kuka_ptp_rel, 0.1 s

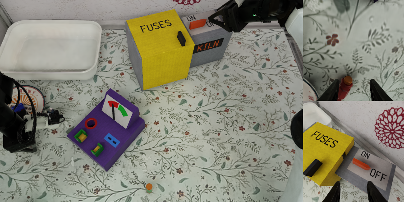R joints 1 124 124 -48 -36 -31, 553 -190 247, 55 61 -58, 74 -67 0, 39. L joints 15 98 60 -60 3 82, 251 360 39, -9 -8 -99, -92 -37 12, 46. Camera 15 5 708, 49 -1 -87, -1 -100 0

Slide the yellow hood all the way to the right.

R: GRIP(39.6)
L: PTP_REL {A1 -1.14, A2 0.14, A3 0.45, A4 -0.54, A5 -1.17, A6 -4.88}
L: GRIP(46.8)
